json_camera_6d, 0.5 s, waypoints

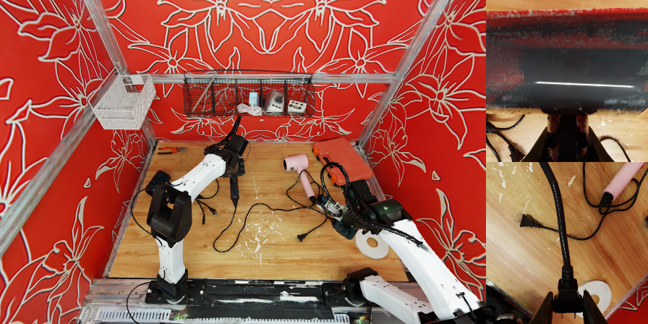R 330 212 768, -4 35 93, 64 -71 30, 27. L -41 38 934, 4 20 98, 99 -11 -2, 33. Camera 889, -1 -65 -76
{"right": {"position": [0.330, 0.212, 0.768], "rotation": [-0.767, -0.611, 0.197, 0.641, -0.709, 0.296], "gripper": 0.027}, "left": {"position": [-0.041, 0.038, 0.934], "rotation": [-0.103, -0.974, 0.201, 0.994, -0.109, -0.018], "gripper": 0.033}}

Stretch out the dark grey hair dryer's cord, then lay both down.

{"right": {"position": [0.347, 0.048, 0.771], "rotation": [-0.904, -0.423, 0.058, 0.426, -0.902, 0.074], "gripper": 0.000}, "left": {"position": [-0.125, 0.023, 0.792], "rotation": [-0.362, -0.928, 0.083, 0.932, -0.362, 0.017], "gripper": 0.000}}
